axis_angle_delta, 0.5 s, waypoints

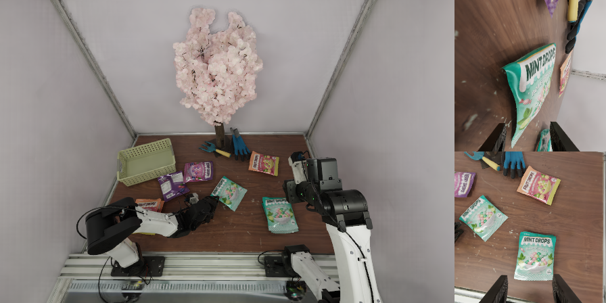R 191 -278 311, 62 11 -78, 16 -99 -1, 46. L 257 1 49, 73 -44 -52, 43 -30 85, 43. Camera -125 -71 871, 65 2 -76, 1 -100 -2

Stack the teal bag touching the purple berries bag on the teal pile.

right position: 0.0 0.0 0.0; gripper: 4.6
left position: 0.5 -1.0 -1.5; rotation: -0.83 -0.56 -0.06 2.8; gripper: 4.4
